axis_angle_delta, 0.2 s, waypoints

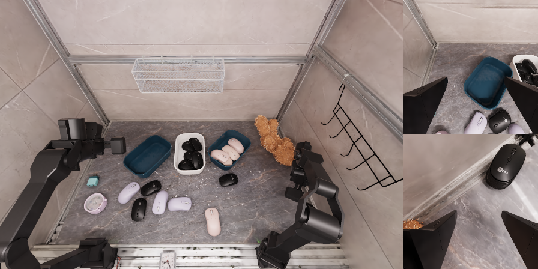R 252 -497 81, -7 -36 -93, -82 55 -15, 67. L 356 305 283, 76 -1 -65, 0 -100 1, 86. Camera -48 -56 803, 65 -1 -76, -1 -100 0

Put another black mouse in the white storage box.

right position: -4.8 -1.8 -0.8; rotation: -0.14 -0.10 -0.98 14.5; gripper: 6.9
left position: 0.0 0.0 0.0; rotation: -0.22 -0.64 -0.73 0.1
